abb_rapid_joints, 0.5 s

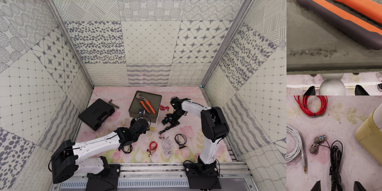R joints 18 110 74 -62 -33 -106, 268 -118 62, -30 49 -82, 86 52 0, 42. L joints -58 71 45 -15 -35 -25, 260 66 175, 79 -23 -57, -29 -96 -1, 50. Camera -101 57 878, 64 0 -77, -1 -100 0
T_ROB_R: MoveAbsJ [18.2,110.3,74.0,-61.8,-33.2,-105.9], vmax, fine, tool0;
T_ROB_R: g_MoveTo 41.7;
T_ROB_L: MoveAbsJ [-58.0,71.4,45.0,-15.2,-34.8,-24.8], vmax, fine, tool0;
T_ROB_L: g_MoveTo 50.2;

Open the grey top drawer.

T_ROB_R: g_MoveTo 40.8;
T_ROB_L: MoveAbsJ [-58.9,70.3,44.3,-15.8,-35.6,-25.5], vmax, fine, tool0;
T_ROB_L: g_MoveTo 20.4;
